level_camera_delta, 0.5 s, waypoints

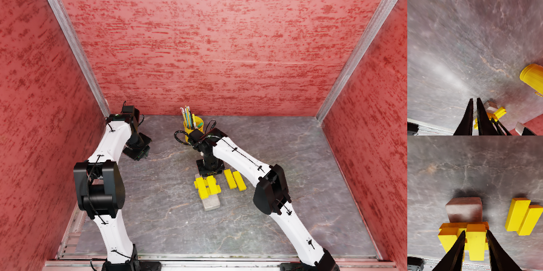R 34 818 450, 0 100 -1, 96 0 27, 32. L -235 759 509, 11 99 13, 55 -17 81, 4. Camera 888, 1 78 63, 100 -1 0

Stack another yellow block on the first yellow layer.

R501500499500500500506 L500500500500500500499
